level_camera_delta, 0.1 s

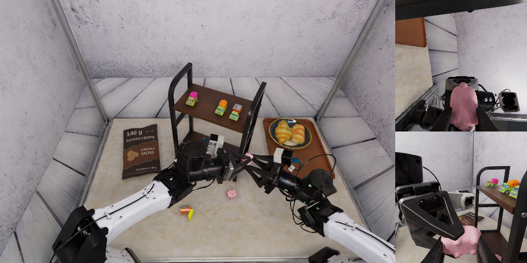R 162 581 398, -86 -16 48, 48 2 87, 35. L 145 579 397, 96 11 26, 12 -99 -4, 22. Camera 893, 0 74 67, 100 0 0

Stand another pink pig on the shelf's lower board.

R500502500500500499527 L500498502500499500496
